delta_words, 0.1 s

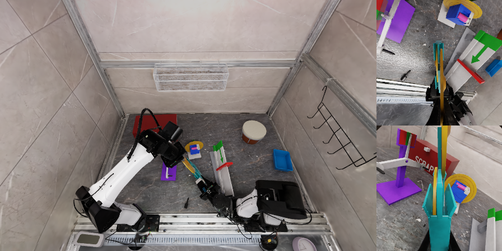R 64 795 301, -49 17 85, 76 -40 52, 17. L -33 646 333, 39 91 15, 76 -41 50, 3. Camera 901, 0 77 64, 100 0 0

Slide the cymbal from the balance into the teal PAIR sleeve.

R left 5 up 8 away 2 tipaway 1 cw 1 tipleft 1 close 17 L right 0 close 3
